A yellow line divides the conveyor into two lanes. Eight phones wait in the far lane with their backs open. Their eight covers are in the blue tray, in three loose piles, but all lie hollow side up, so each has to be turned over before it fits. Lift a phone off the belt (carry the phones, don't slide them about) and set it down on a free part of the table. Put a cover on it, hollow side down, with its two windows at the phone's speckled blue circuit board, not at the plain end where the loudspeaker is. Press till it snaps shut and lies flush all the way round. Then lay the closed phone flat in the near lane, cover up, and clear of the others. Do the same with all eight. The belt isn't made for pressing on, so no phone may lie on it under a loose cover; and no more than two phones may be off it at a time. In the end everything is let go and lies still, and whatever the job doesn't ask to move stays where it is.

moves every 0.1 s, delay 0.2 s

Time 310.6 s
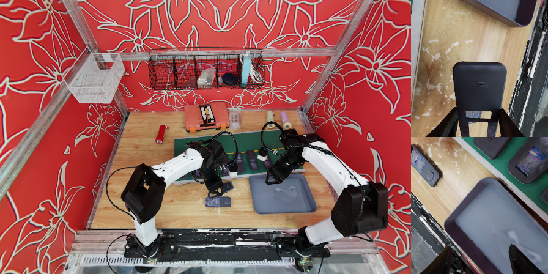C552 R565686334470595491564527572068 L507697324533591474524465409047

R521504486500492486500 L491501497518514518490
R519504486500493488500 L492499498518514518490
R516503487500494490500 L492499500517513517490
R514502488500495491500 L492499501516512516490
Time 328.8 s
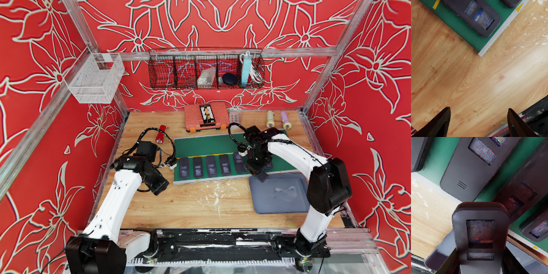C552 R554694349501600497577501564047 L444683328508598519571508430066

R533492525499518501490
R534497524498519501490
R535499522497519501490
R535499522497521501490
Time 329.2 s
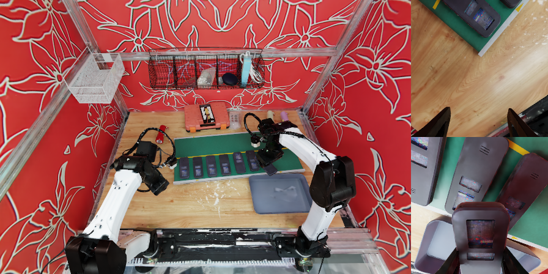C552 R565692356500600499586501551047 L444683328508598519571508430066

R534498523498522501490
R529500520498520501490
R525502517498519501490
R521506513497514501490
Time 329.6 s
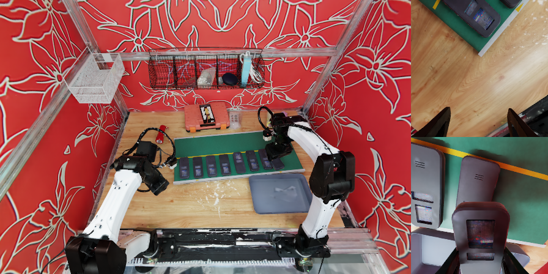C552 R577693365500600499595501530047 L444683328508598519571508430066

R518508511498510501490
R514509509498507502490
R511510509499505502490
R507510509500504502490
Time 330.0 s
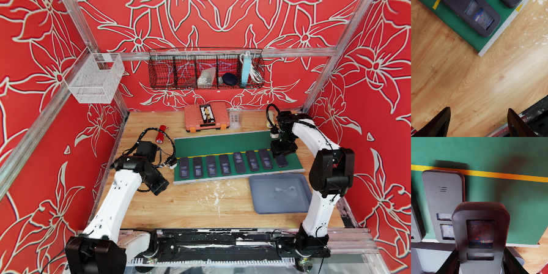C552 R583695368500600497598501520047 L444683328508598519571508430066

R505510509500504502490
R504510507500504501490
R504511505499504501490
R504512503499504501490
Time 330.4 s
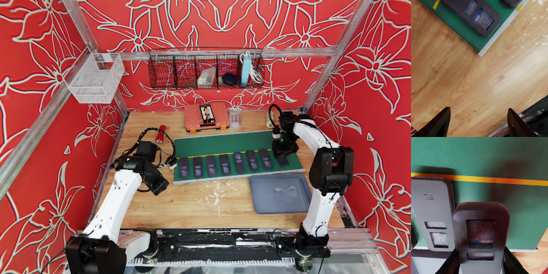C552 R585698370500600498598501518047 L444683328508598519571508430066

R505513502498505502490
R505514502498505502490
R505513502498505502490
R504511502498504501490
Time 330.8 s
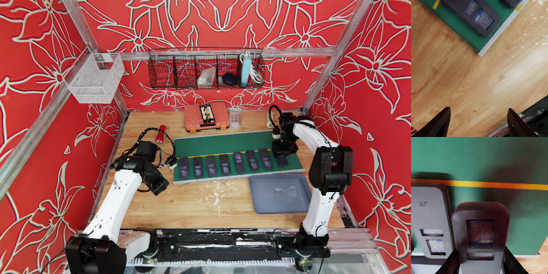C552 R586700370500600498599501516047 L444683328508598519571508430066

R502508501498503501490
R502506501498503502490
R502505500498503502490
R502505500498503502490
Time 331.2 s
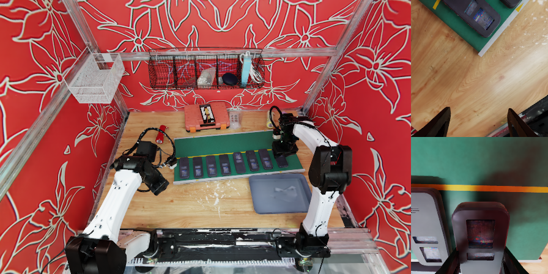C552 R586702371500600498599501515047 L444683328508598519571508430066

R502505499498502501490
R501504499498502501490
hold
hold
hold
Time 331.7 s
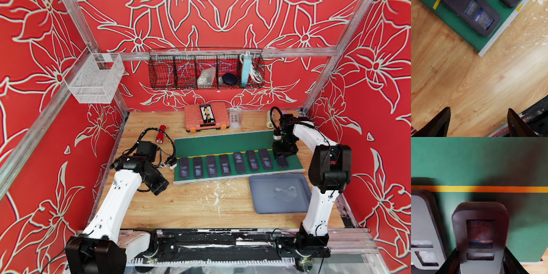C552 R587703371500600497599501513047 L444683328508598519571508430066

R499498500
R499498500
R499498501
R499498501
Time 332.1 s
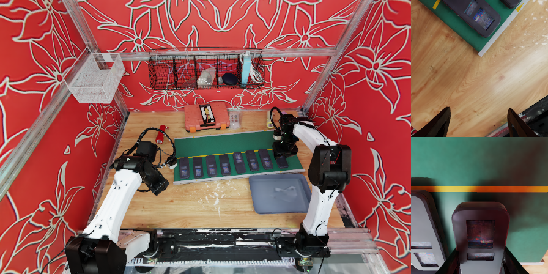C552 R587704370499600496599501512047 L444683328508598519571508430066

R500498502
hold
hold
hold
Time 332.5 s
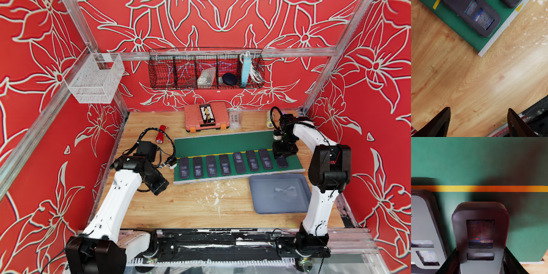C552 R587703371499600497599501512047 L444683328508598519571508430066

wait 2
R500502500
R500504500
R500506500501500500490
R500508500
R500510500502499500490
R500510499
R499508499
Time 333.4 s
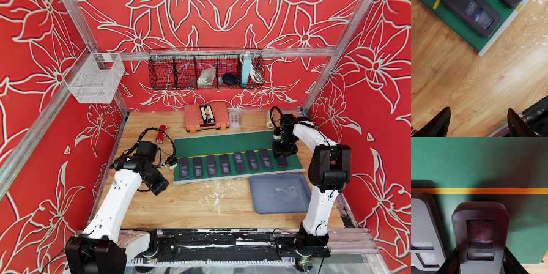C552 R587704371499600497599501512047 L444683328508598519571508430066

R499504500
R500503499501500500515
R500503498500500500515
R500503498500500500514
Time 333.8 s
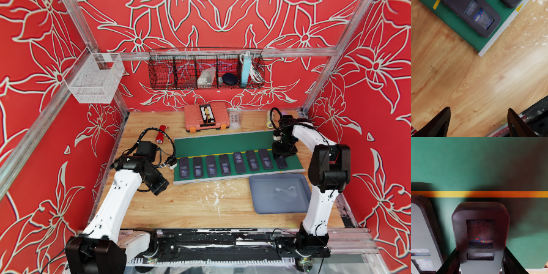C552 R587705372499600498599501512048 L444683328508598519571508430066

R500502498
R500501498
hold
hold
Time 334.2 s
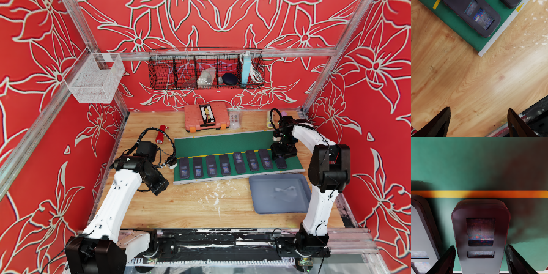C552 R587707371499600497599501512061 L444683328508598519571508430066

R500497501
R500488501
R500479500
R499467494
R498457489
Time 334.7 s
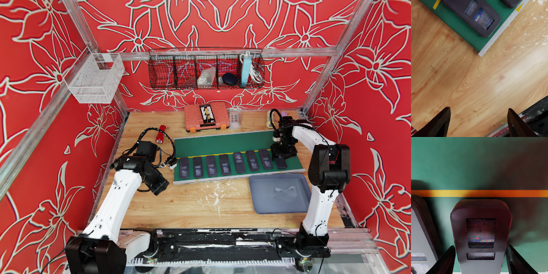C552 R587706370499600497599501512061 L444683328508598519571508430066

R497457477504500500500
R495461467507501501500
R494471458507501501500
R493480457507502501500
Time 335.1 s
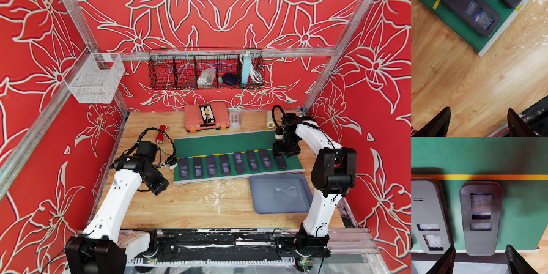C552 R587695365499600501599501512061 L444683328508598519571508430066

R493485462508502500500
R491487464509502500500
R491486467509501500500
R493486470508501500500
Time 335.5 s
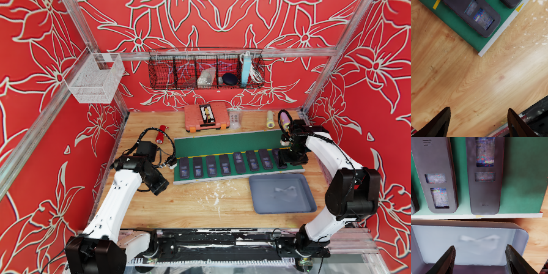C552 R586690349498600506599501510061 L444683328508598519571508430066

R494488475507501500500
R495491478505502500500
R496494481504501500500
R496495483504501499500
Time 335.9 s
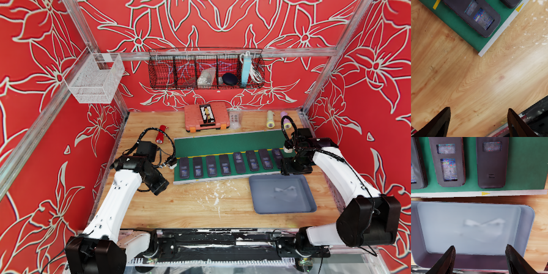C552 R584686339497599514600501509061 L444683328508598519571508430066

R497495485503501499500
R497495487
R498496490
R498498490501501499500
